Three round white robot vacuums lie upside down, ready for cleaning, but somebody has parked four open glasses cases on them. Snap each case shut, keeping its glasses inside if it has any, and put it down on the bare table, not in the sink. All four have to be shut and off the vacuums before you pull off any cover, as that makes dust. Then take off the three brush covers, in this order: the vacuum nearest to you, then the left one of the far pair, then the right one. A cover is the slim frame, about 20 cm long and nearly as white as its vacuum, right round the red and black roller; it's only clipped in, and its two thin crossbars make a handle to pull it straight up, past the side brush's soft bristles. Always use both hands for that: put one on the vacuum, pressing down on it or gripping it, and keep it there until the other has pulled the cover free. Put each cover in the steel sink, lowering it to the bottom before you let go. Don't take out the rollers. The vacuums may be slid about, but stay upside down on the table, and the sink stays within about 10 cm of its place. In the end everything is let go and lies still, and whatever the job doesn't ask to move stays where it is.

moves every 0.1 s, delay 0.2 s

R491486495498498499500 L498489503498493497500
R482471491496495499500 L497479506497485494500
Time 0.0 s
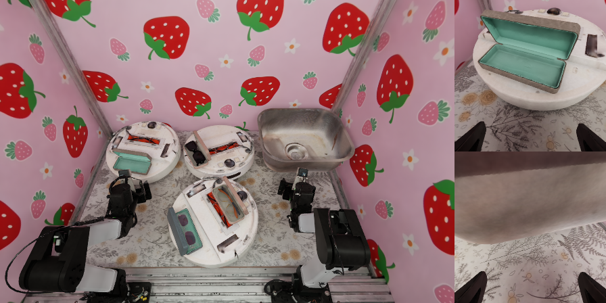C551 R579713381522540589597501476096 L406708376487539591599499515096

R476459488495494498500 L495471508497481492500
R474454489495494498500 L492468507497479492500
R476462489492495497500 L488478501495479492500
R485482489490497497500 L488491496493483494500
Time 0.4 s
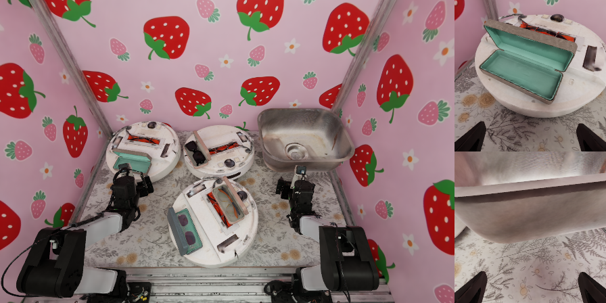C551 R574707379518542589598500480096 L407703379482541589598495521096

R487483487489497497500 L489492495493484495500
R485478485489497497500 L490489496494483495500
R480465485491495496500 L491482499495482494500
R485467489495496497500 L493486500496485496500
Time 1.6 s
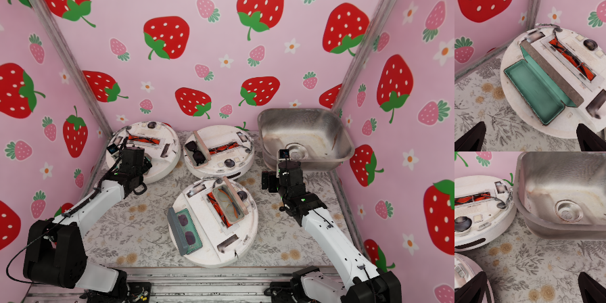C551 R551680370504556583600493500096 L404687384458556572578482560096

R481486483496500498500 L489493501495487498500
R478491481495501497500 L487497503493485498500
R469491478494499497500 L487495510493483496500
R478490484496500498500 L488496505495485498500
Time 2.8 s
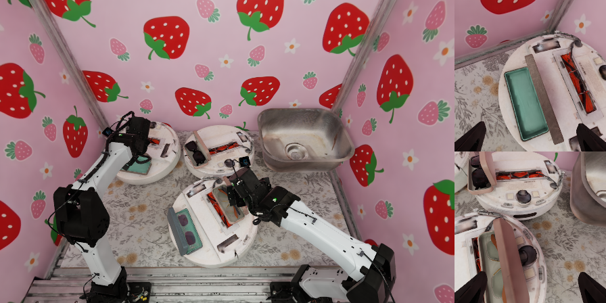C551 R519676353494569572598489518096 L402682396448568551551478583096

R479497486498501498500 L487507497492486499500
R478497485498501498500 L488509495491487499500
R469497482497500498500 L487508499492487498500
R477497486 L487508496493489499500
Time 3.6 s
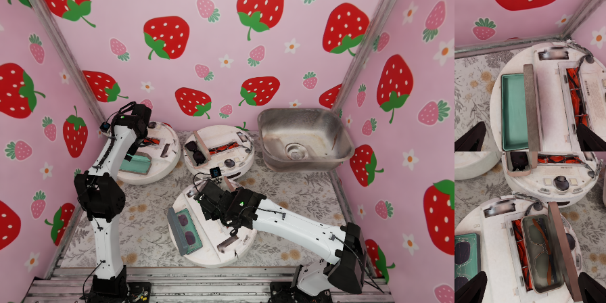C551 R499679343491576565595488527096 L398682404444574537532478592096

R476501484497498498500 L493512488492494500500
R475501484496498498500 L493509486492496501500
R467502480495497498500 L494506488494497501500
R474502483496497498500 L494505489494497501500
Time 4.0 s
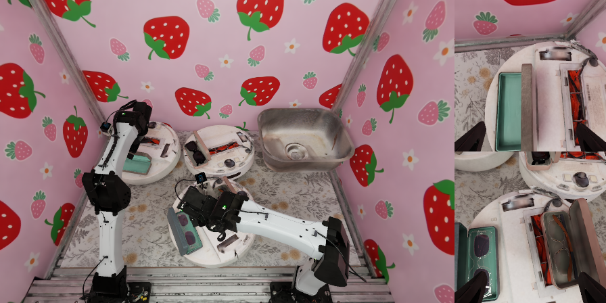C551 R488680338489578561594488532096 L397684406444576533525478594096

R475505482495497498500 L494504491495498501500
R478505483495497498500 L494504491495498501500
R474504483495496498500 L494505493496498502500
R476505483495496498500 L496504495497499501500
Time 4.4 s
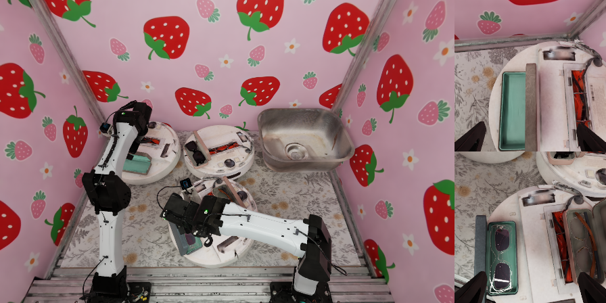C551 R478683333487581557592488537096 L397684405444577531524480595096

R485503487496497498500 L497503497
R490504490497499498500 L498502499
R493505492497499498500 L499502499
R492505492
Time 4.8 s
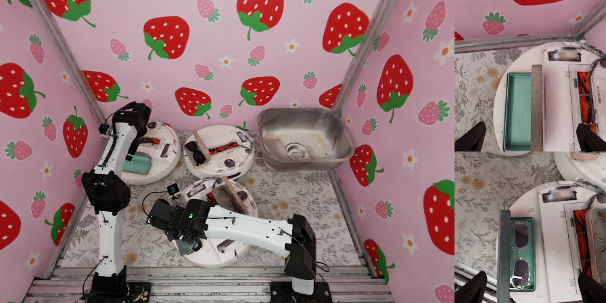C551 R470685329485583554590489542096 L396685403443577528523482596096

R493506493
R494504493499499499500
R494503494
R493503495499499500500
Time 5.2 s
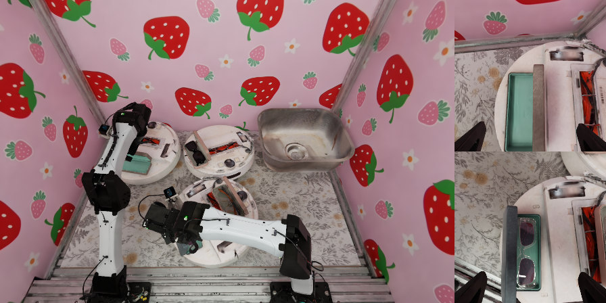C551 R468688327486585551589489543096 L396686403443578527523483596096

R492504495
R493502496
R495499497
R496497498
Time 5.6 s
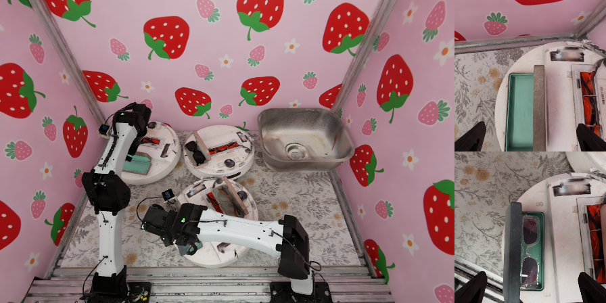C551 R467689326486585550589488544096 L396686403443577527523483596096

R496497498
R496497498
R497497498
R497497499
R499498500
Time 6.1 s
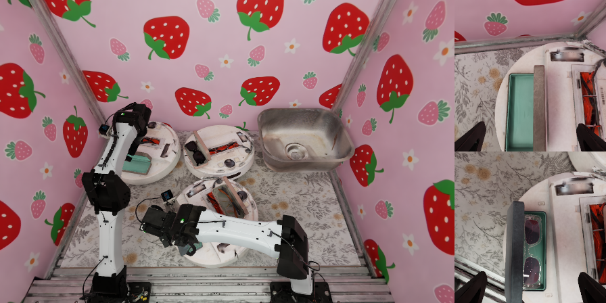C551 R466689325486585550589489544096 L396686403442577527523483596096

hold
R502501500
R503501500
R502501500
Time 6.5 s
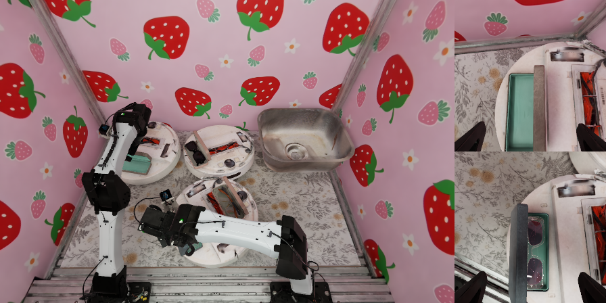C551 R465689325485585550589490544096 L396686403442577527523483596096

hold
hold
hold
hold
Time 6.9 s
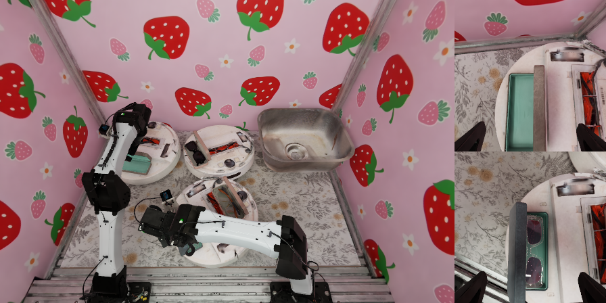C551 R465689325485585550589489544096 L396686403442577527523483596096

R499511505501500499500 L496513499497500500500
R499523511501501498500 L493526499494499500500
R503529515501501497500 L491529494494499499500
R508530518501501497500 L489524491496500499500
R514520519 L490517485
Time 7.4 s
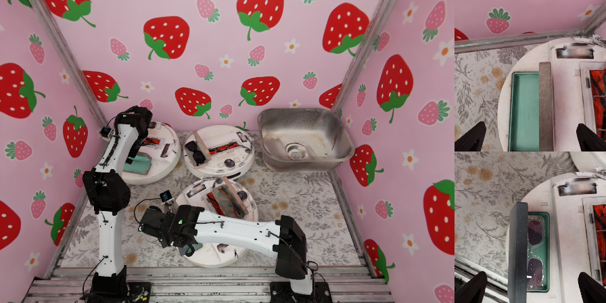C551 R465691325486586550589489544096 L395691402442578523522488597096

R517508519 L493499483504501499500
R518505516502499502500 L495491485508501498500
R518502514502498504500 L496496487508500498500
R517506512502498504500 L496506491508500498500
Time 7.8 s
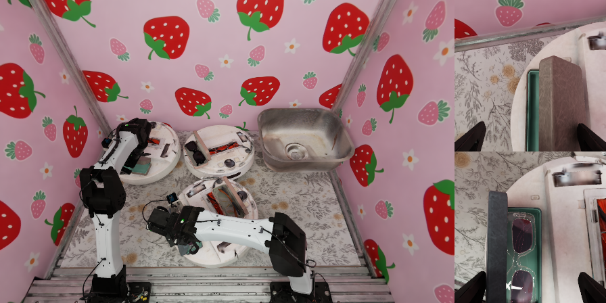C551 R470701330492586550589484543096 L392701395441579516522497597096

R515512511501498504500 L497514493506500498500
R507508508501498504500 L498508498506501498500
R501500505501498505500 L499497505507501498500
R490491499501498505500 L501492511505501498500
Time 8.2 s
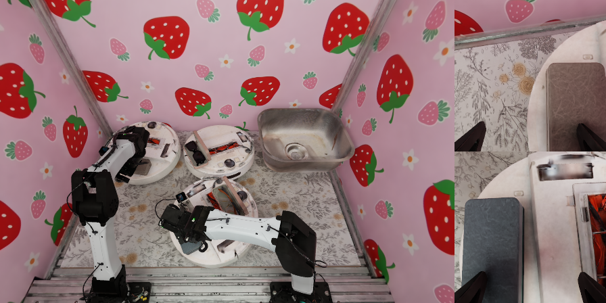C551 R476706333492586550589483543096 L391706389441579517522495597096

R484489493500499504500 L502488515504500498500
R479486490500499503500 L503486519503500498500
R475487489 L503488519
R486495491 L503497510
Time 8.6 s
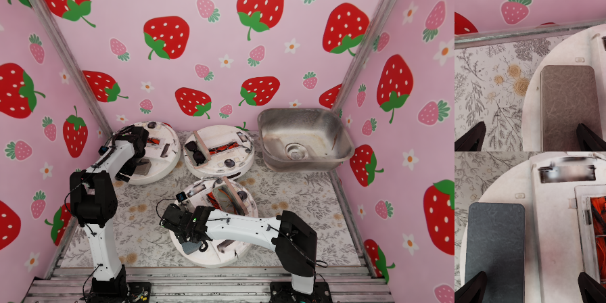C551 R473704333489585551589485543096 L391703391441578522522489597096

R492498494 L503501505496500498500
R495498495 L504500504496501498500
R491495496 L504498507
R494496497 L504497507
